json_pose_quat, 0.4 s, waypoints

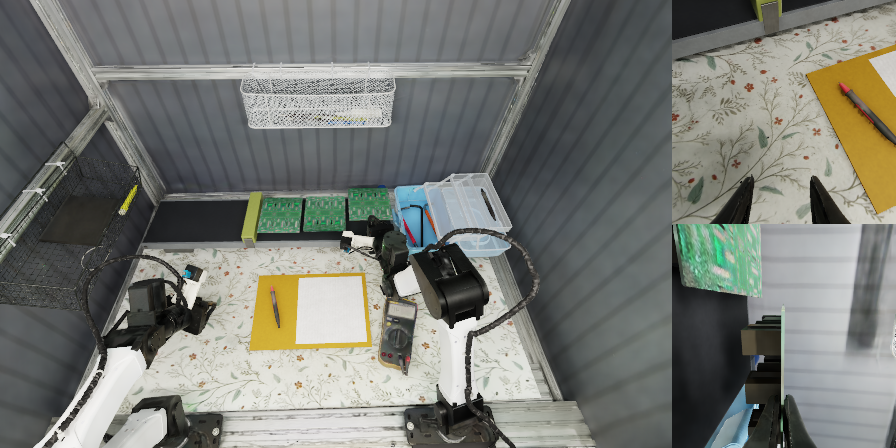R 517 -172 127, 98 20 -9, 9 0 100, 2. L 266 274 113, 66 -25 -71, -35 -94 0, 37. Camera -118 -56 891, 63 -1 -78, -3 -100 -1
{"right": {"position": [0.517, -0.172, 0.127], "rotation": [0.422, 0.473, 0.566, 0.528], "gripper": 0.002}, "left": {"position": [0.266, 0.274, 0.113], "rotation": [0.067, 0.910, -0.165, 0.375], "gripper": 0.037}}

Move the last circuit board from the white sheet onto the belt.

{"right": {"position": [0.517, -0.172, 0.101], "rotation": [0.426, 0.469, 0.563, 0.531], "gripper": 0.000}, "left": {"rotation": [0.068, 0.909, -0.166, 0.375], "gripper": 0.038}}
